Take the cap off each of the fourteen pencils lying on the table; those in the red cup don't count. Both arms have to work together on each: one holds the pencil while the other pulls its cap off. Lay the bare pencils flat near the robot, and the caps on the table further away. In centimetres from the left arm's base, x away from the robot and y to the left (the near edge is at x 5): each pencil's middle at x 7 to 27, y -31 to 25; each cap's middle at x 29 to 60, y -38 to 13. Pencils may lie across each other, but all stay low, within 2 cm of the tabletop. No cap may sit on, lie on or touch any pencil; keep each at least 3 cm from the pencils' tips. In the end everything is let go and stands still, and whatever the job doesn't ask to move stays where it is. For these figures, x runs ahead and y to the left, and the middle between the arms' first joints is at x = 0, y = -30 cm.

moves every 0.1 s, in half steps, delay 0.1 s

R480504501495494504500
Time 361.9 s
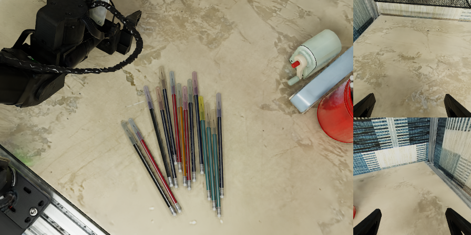C577 R606658241579520558558506419091 L471674349542548577587501451091

R463506502489490509500
R413514504477474519460 L511500486493496504500
R376520503466464528460 L524498473485492507500
R329544503447448543460 L551494443467482514500
R300574496431438554462 L572482423456472518500
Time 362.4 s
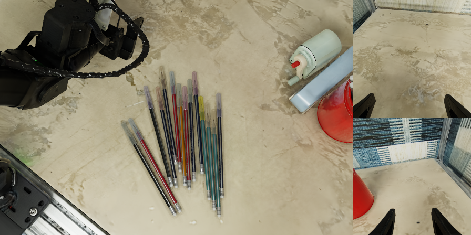C577 R589654243566529569571504430043 L475676344540556573588501452091

R275592490411428562472 L584482395436460526500
R260594479403426564490 L574500370420448535500
R256592467395428555500 L560524350403440543500
R258586457390432546500 L547544330393438549500
R280574452395440529500 L540540322390438549500
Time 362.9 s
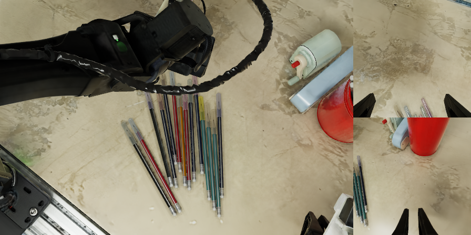C577 R542665248510579561597506476015 L505668324525584549594490468091

R304556453403450515500 L542526318392440542500
R344540457422462502500 L523518336404448534460
R376530462434470495500 L509514356414454531460
R432528468454484491500 L487522392438466528465
R471528474468494493500 L482526421455476524486
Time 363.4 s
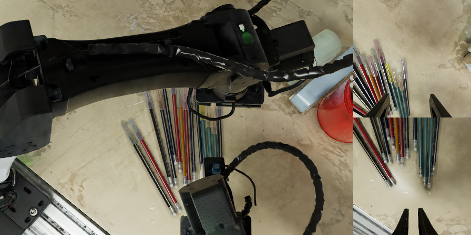C577 R507675247494598518600505507015 L522671299510600503600491498046

R504526479479500494500 L474532446472486520492
R513524487486502496500 L481532464484492515500
R512516493492502496500 L485524476490494513500
R511512494493502498500 L485522481493496511500
R508510491493500498500 L482522484495498512500
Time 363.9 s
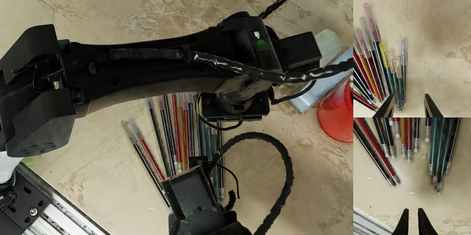C577 R507678246496599512600503506015 L522674293506600494600494504039

R508510491493500498500 L481518487495498512500
R507508489493500498500 L480516488495498512500
R507508489493500498500 L480516488495498512500
R505508488493500498500 L480516488495500512500
R505508488493498498500 L481516490496500511500
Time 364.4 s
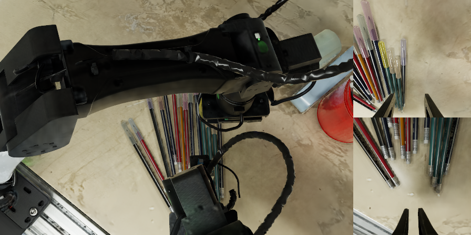C577 R507679246496599512600503506015 L522675293505600493600495505039

R505506488493498498500 L482510491498500510500
R505504491 L486504493498500507500
R504502492 L492500496
R504502492 L494500499
R502502493
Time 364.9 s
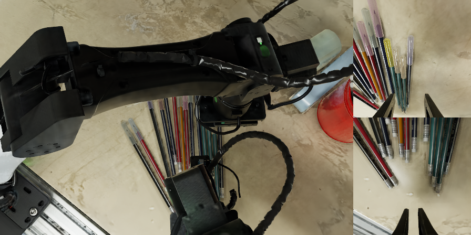C577 R508679246496599510600503506015 L519676292501600492600499505039

R502500496
hold
hold
hold
hold
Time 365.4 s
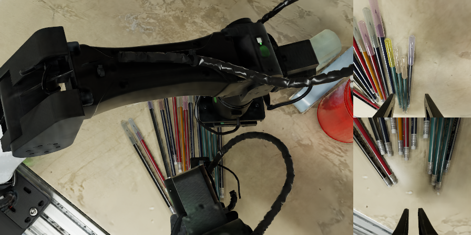C577 R508679245497599509600503507015 L519677292501600492600500505039

R513500500502502499500 L498500507
R526498500502504499500 L497502513500502500500
R542498501502506499500 L494508521502506499500
R552492504504506499500 L493512526502508499500
R542498507506504501500 L496522521502508499500
R529502510508502501500 L506526513502506496500
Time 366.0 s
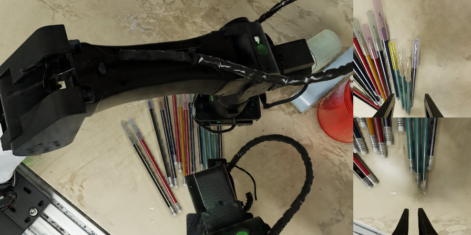C577 R517682244499600506600501501015 L517679293499600491600502503039

R513508515511498501500 L514532501501506494500
R504512520511498501500 L516534497501504494500
R499506521511498501500 L519526498501504494500
R496504521510498502500 L519516498502504493500
R498502517508498501500 L517508499502504493500
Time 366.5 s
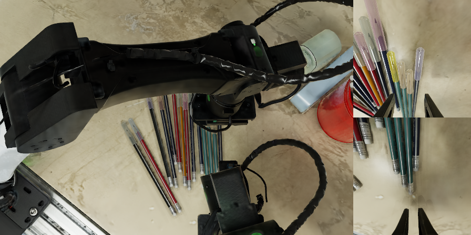C577 R519685244498600508600501502015 L517684293499600491600502502039

R499502514506500501500 L516504500503504495500
R499500511 L511502501
R499500511 L511502501
R499500511 L511502501
R499498511 L511500501
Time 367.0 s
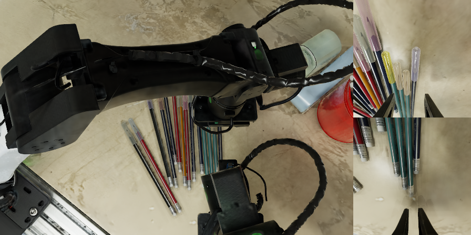C577 R519685244498600508600502502015 L518684293500600491600500502039

R499500508 L506502501
R498498507 L504500502
R499498506
hold
hold
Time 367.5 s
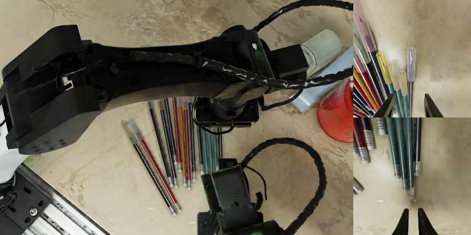C577 R519685245498600509600502502015 L519684293500600491600500501039

R500502503
R500504503
R501510502
R503514500501498502500
R503518497
R502522496
R499512508
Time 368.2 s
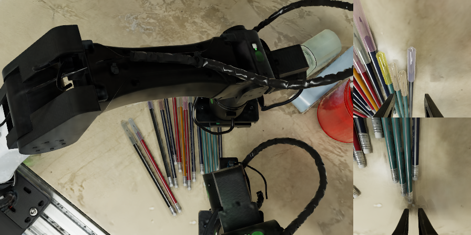C577 R519687246498599510600502502015 L519684293500600491600500501039

R496504521503498500500
R496496537
R496492552506498501500
R496494549506498501500
R498498535
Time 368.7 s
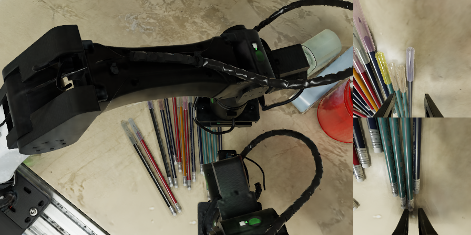C577 R519688252498599511600502502015 L519684293501600492600499501039

R497500518
R498502510
R499506508
R499510508
R499514508503498500486
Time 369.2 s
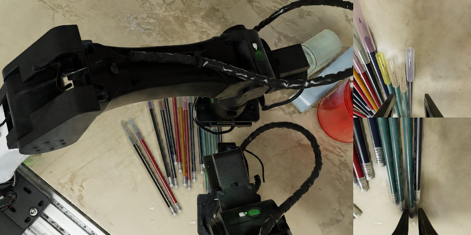C577 R519688253498599511600502502010 L519684293501600492600499501039

R499516508503498500486
R497516505500498500495
R495516504500498500495
R495516504500498500495
R497516503
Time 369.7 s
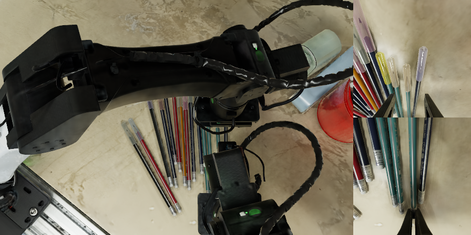C577 R519688253498599512600502502006 L519684293501600492600499501039

R498516504
R498516504
R497516503
R495516504
R495516504
R497516503
R498516504
R498516504
R497516503
R496498501
R496480498
R497448490
R497414484497498500496
R499400483
R499400483
R500440482
R500478484
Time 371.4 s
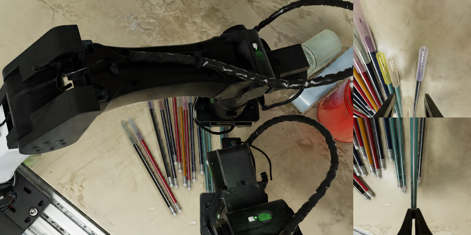C577 R519676252498599512600502502006 L519684293501600492600499501039

R499508496
R498526507
R498526507
R500522503
R497508500
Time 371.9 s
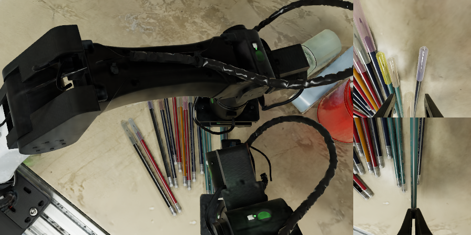C577 R519679252499600510600501502006 L519684293501600492600499501039

hold
hold
hold
R499502496
hold
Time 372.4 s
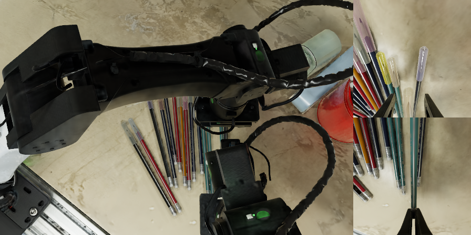C577 R519680252499599510600501502006 L519684293501600492600499501039

hold
hold
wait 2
R500492500 L500500500500500500462
R500486500 L500502500500500500462
R500488500 L500500503500500500483
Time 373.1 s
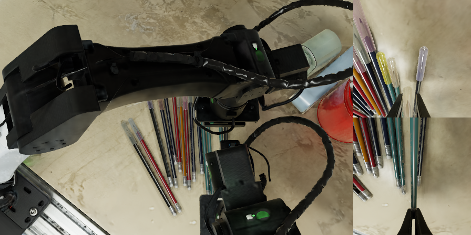C577 R519680252498599510600501503006 L519684293501600492600500501009

R500486503 L501500507500500500492
R500486503 L500500526500500500492
R500486503 L500498541500500500492
R500484497 L500496557
R500482490 L498496567
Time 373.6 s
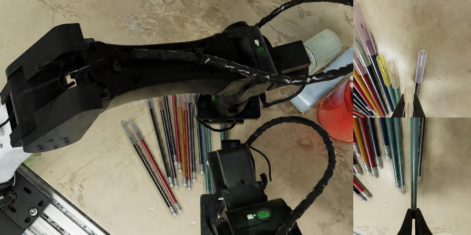C577 R520680252498599510600501502006 L519684299500600492600500502009

R496482485500496500495 L478488559
R492484481500492500496 L460482549499500498492
R483490470502478499495 L424484549498498501492
R476494458500466497495 L396482556498496501492
R466494445500452497496 L375474574501494494492
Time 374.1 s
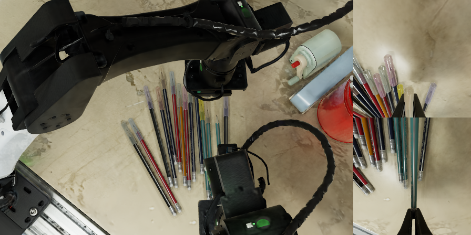C577 R518678248498599510599501510006 L508685309496599489600504505009

R462492444502442496495 L370470588504492489492
R458492439502434496495 L364476596505494488492
R455494436502428496495 L362482597507496489492
R458496436502430496495 L367488591505498491492
R459496438502430496496 L371488585506500492492
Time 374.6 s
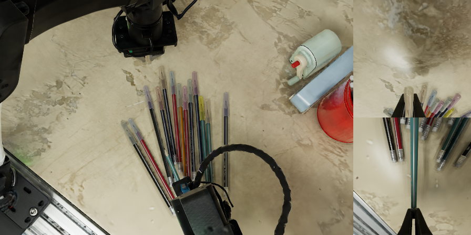C577 R509678236496599509587499549006 L479682328499599488599503517009

R466502445503440497495 L391494572506502492492
R471510452503446497495 L404500560508504494492
R482522468503462497495 L439514539508508494492
R486530483504474499496 L465522524506508495492
R492534499504488502495 L489530509506508495492
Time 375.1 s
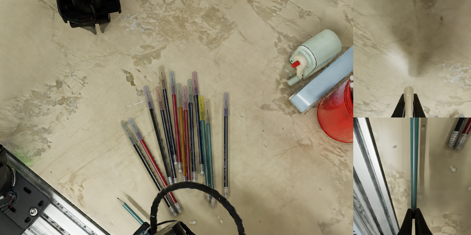C577 R504681226495600507567498574006 L459685339501599489598501521009

R494538505504494502495 L498536504506506495492
R494536508 L500540503505504496492
R494536505 L501538502
R495526504 L503530503
R497518503 L501522502
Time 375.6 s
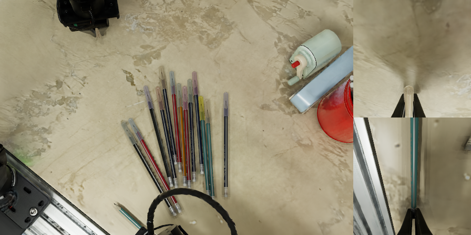C577 R503687227494599509565497576006 L460690340502600491598499518009

R497512503 L500514500
R498510501 L499512498
R500508500 L499512496
R500510497 L498512494
R500508497 L498510494
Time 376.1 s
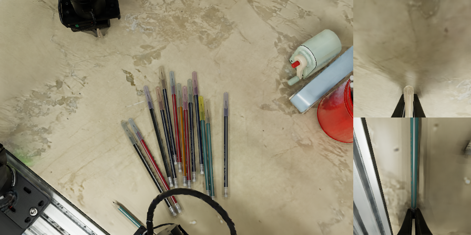C577 R503687227494599509565497576006 L460690341503600491598499518009

R500508497 L498510494
R500504497 L498510494
L498510494
L498510494
L498510494
L498508494
L498510494
L498510494
R500500500500500500514 L498504494500500500514
R502500499500500500510 L498500494498500501509
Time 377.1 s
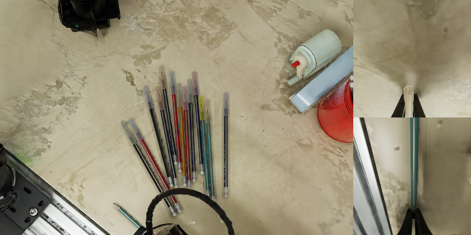C577 R503688227494599509565497576012 L459690340502600492598499518015

R502486499500500500507 L498480494498500501507
R500472500 L503462497
R498450507500502500500 L505434488
R495432512503504500500 L509408482500496497500
R488434530505512503504 L522410448503488495512
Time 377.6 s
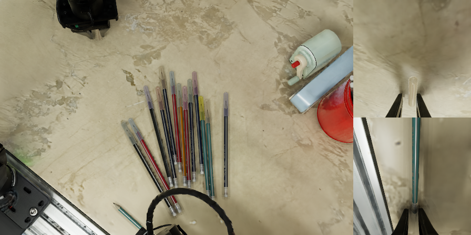C577 R503685227495600507565498576015 L458687339500599489598502518018

R489448537505518503500 L534422412503482495512
R491468546501528502500 L545450365502472496507
R492482556498534501500 L546472335497464500500
R489490563497540503500 L548482329497456497500
R489490566497542503500 L554482339502452496500
